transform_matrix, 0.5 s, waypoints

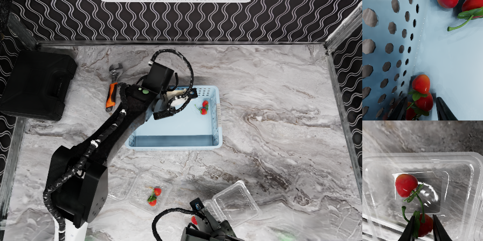R 84 -69 24, 12 6 -99, 48 -88 1, 23. L 492 56 31, 33 -25 -91, -93 -23 -27, 38. Camera 179 29 772, 32 -2 -95, -1 -100 2
right matrix: 0.867 0.484 0.118 0.084 0.481 -0.875 0.055 -0.069 0.130 0.008 -0.992 0.024; gripper: 0.023
left matrix: 0.145 -0.934 0.328 0.492 -0.940 -0.233 -0.248 0.056 0.308 -0.272 -0.912 0.031; gripper: 0.038

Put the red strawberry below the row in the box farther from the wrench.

right matrix: 0.862 0.491 0.126 0.086 0.487 -0.871 0.068 -0.064 0.144 0.003 -0.990 0.018; gripper: 0.038
left matrix: 0.148 -0.935 0.321 0.491 -0.940 -0.233 -0.247 0.057 0.306 -0.266 -0.914 0.022; gripper: 0.028
